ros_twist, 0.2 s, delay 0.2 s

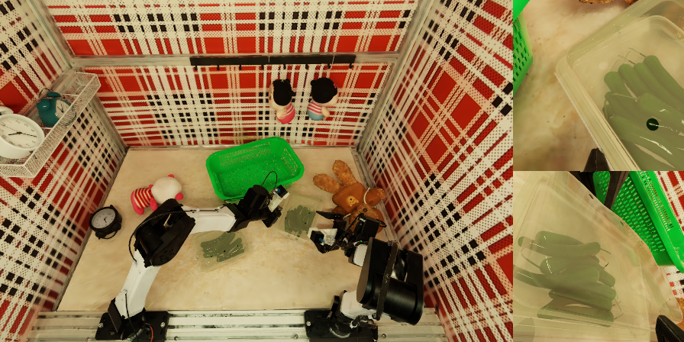R 296 -278 69, 68 61 -41, 65 -24 72, 92. L 371 -151 54, 43 -68 -59, -84 -53 0, 0. Camera -122 -65 877, 64 0 -77, -1 -100 -1

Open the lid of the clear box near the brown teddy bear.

right_twist: {linear: {x: 0.000, y: 0.000, z: 0.000}, angular: {x: -0.01, y: 0.00, z: -0.02}}
right_gripper: {position: 0.091}
left_twist: {linear: {x: 0.000, y: 0.000, z: 0.000}, angular: {x: 0.00, y: 0.00, z: 0.00}}
left_gripper: {position: 0.000}
